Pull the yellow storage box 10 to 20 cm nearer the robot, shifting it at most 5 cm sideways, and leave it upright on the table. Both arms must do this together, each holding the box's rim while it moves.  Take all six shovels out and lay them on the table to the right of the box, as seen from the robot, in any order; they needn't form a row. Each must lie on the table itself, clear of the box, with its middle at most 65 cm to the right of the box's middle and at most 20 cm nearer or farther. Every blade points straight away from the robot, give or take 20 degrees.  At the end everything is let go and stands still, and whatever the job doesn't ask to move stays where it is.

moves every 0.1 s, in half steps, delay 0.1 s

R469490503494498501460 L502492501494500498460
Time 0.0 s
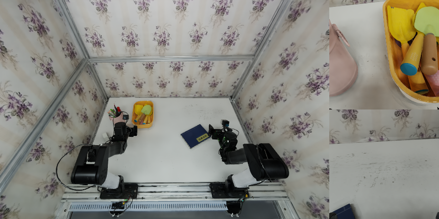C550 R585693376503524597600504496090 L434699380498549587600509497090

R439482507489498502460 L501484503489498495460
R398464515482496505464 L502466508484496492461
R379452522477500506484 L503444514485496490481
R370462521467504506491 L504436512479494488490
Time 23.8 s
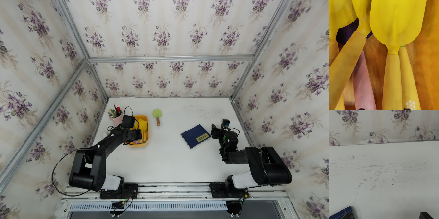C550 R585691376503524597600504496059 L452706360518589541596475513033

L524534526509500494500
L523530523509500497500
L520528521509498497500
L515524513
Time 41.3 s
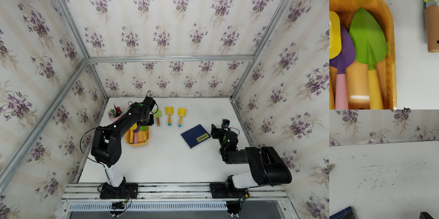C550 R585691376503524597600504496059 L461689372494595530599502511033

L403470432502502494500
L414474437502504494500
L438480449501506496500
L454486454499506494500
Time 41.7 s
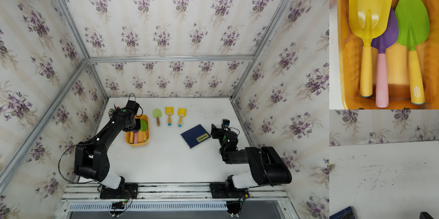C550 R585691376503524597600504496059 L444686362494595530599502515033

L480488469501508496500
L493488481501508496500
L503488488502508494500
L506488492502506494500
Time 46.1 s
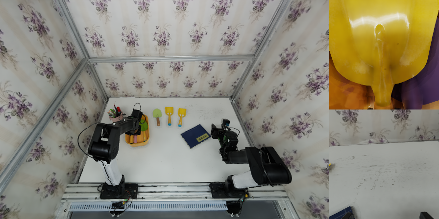C550 R585691376503524597600504496059 L437715374473591530596526507017

L514420493
L511386498
L507358500506498499490
L527344492504498498490
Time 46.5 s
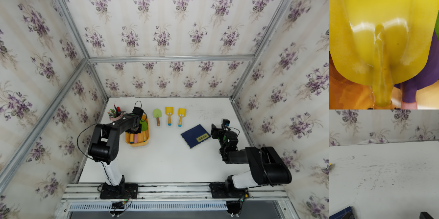C550 R585691376503524597600504496059 L439705375472592528596527507017

L549346478499500494490
L596384454491500489490
L629418435482502483490
L652458422477500480490
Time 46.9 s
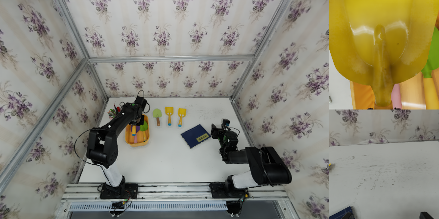C550 R585691376503524597600504496059 L452685375476592531597524504017

L656486422474498478490
L652522424471496478490
L650538428471494478490
L650546432475494476490
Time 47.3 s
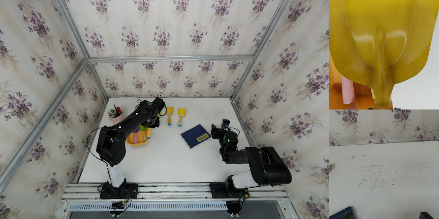C550 R585691376503524597600504496059 L478687365486597521599515497017

L652548439478494475490
L638554446479494474490
L627560458482494473490
L595568470488492478490
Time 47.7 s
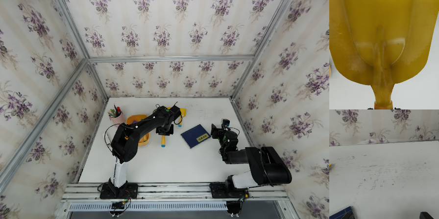C550 R585691376503524597600504496059 L499699356494599510600506494017

L571574480494492484490
L544570489498492489490
L526570491498494492490
L518558495497496493490
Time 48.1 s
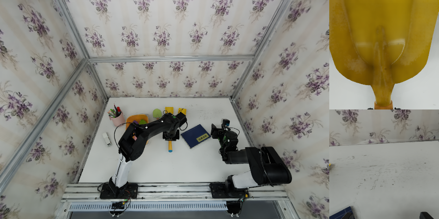C550 R585691376503524597600504496059 L506711355498600508600502497017

L518546495498498492490
L517526497500498493490
L513512495
L512502493
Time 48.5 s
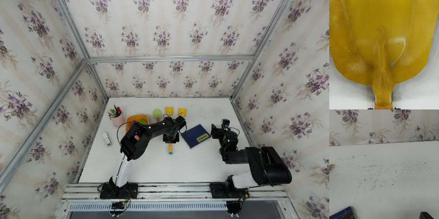C550 R585691376503524597600504496059 L506717355500600509600500497017

L510500492
L508500488496498499517
L505500486494500498517
L505500486496500499514
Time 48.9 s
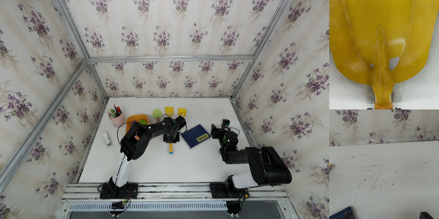C550 R585691376503524597600504496059 L507717356501600510600499498032

L504498491
L502498494
L501498496
L498474499
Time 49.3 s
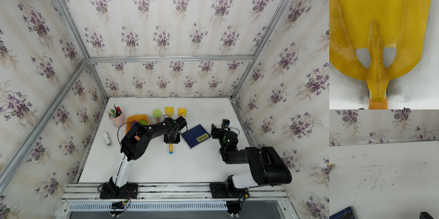C550 R585691376503524597600504496059 L508717355502600509600498498033

L498452499
L497414501
L496386502506496499500
L466358504510492500500
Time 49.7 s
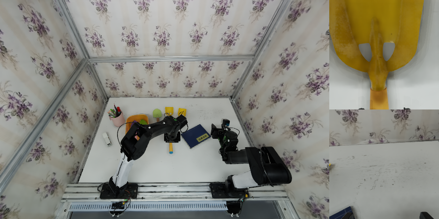C550 R585691376503524597600504496059 L509711355501600508600499498033

L437338504517490500500
L389354507521488502500
L352382516524486504500
L322430520522486507500
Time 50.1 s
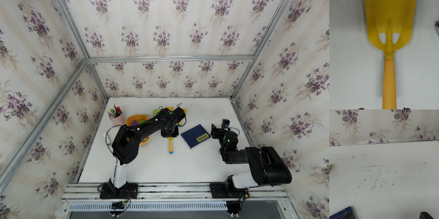C550 R585691376503524597600504496059 L498690355503599515600496504033

L315464517519488511500
L324478521519494508500
L333476525523498506500
L353472531527500503500
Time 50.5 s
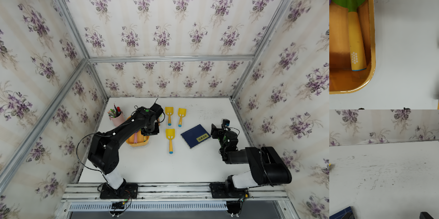C550 R585691376503524597600504496059 L468688356497598518599500515033

L369472530527502503500
L400476527524506504500
L424480523519508503500
L459482518515510503500
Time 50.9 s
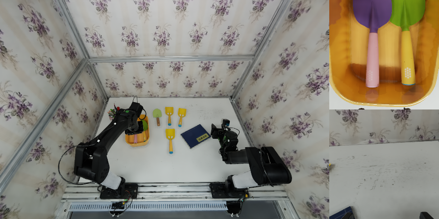C550 R585691376503524597600504496059 L449686358495597524598500519033

L483484515513510502500
L495484511512508501500
L497484508513506499500
L497484508511504498500
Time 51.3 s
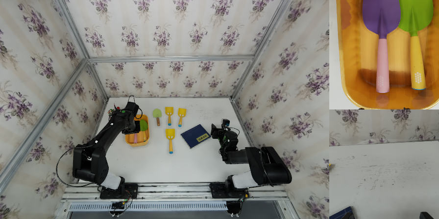C550 R585691376503524597600504496059 L447686359495597526599501516033

L497484508511504498500
L497484508510502500500
L497492505507500500500
L498498503
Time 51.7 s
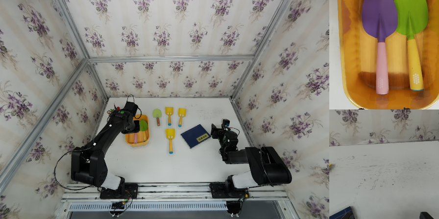C550 R585691376503524597600504496059 L447684360496595530599499514033

hold
hold
hold
hold
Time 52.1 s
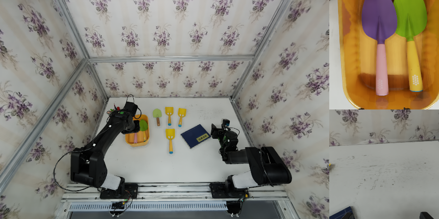C550 R585691376503524597600504496059 L447684360497595531599499514033

hold
L496528507497498501500
L495556514494498501500
L494592523492498502500
L497616529490498500500
L499616531494500498500
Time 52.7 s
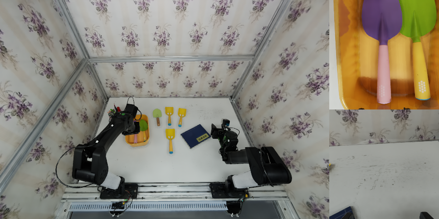C550 R585691376503524597600504496059 L446695361495596526599501516033

L500604529498500496500
L505582525
L509572523505502496500
L510564517
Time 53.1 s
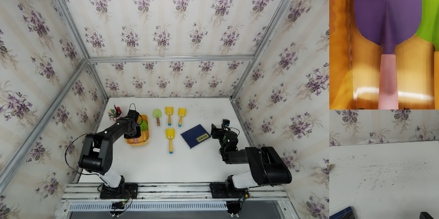C550 R585691376503524597600504496059 L445710363495597524599501517033

L510560514
L509540511
L509524508
L508512506
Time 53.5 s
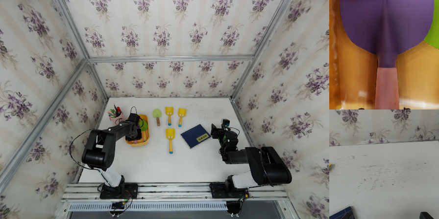C550 R585691376503524597600504496059 L445716364495596526599500517033

L509512501
L507514497
L506514494
L506512494494502498467
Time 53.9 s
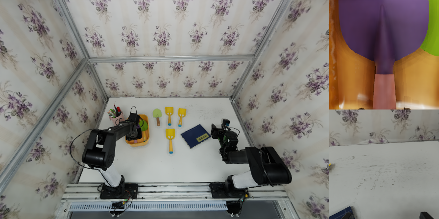C550 R585691376503524597600504496059 L445717365495596527599500517033

L506508494496502499467
L503506495498500499479
L502504497498500499479
L501504496498500499479
L499504497
L499504497
L499504497
L502504497
L502504497
L502504497
L499504497
L499504497
L503484502
L509466508
L508436510
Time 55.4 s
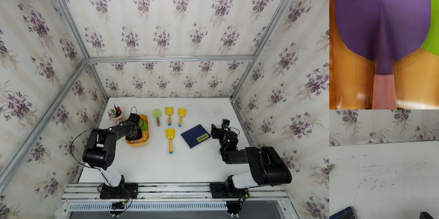C550 R585691376503524597600504496059 L445717365496597526599500517022

L508410513
L505378513
L502354511506500502490
L528344487508500503490
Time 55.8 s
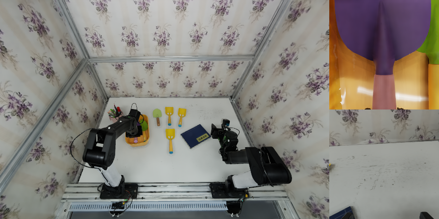C550 R585691376503524597600504496059 L447707366497598522599499516022

L552346465508502503490
L592380432504504505490
L609408414501502506490
L616436407503498507490
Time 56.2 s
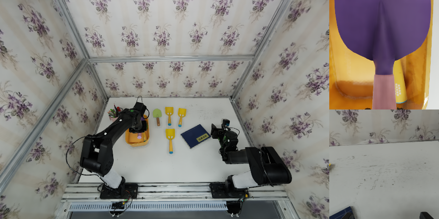C550 R585691376503524597600504496059 L462691360499597522600499507022

L614450413506494506490
L615464423509490504490
L617476434512490503490
L618498442512488503490
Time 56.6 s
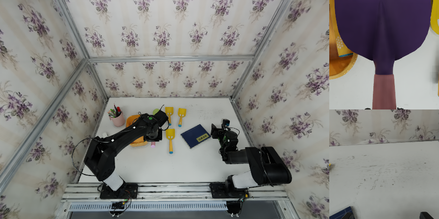C550 R585691376503524597600504496059 L485689343498598520600502500022

L621514446511490505490
L624516449513490502490
L629512452513490499490
L621516461515492496490
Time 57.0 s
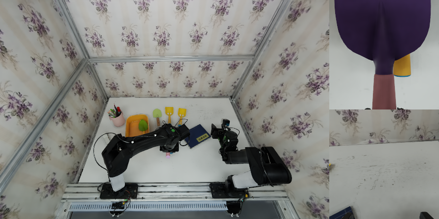C550 R585691376503524597600504496059 L507698330495598518600506496022

L611524468515492496490
L576540484515490496490
L555550496515490496490
L531548511513490495490
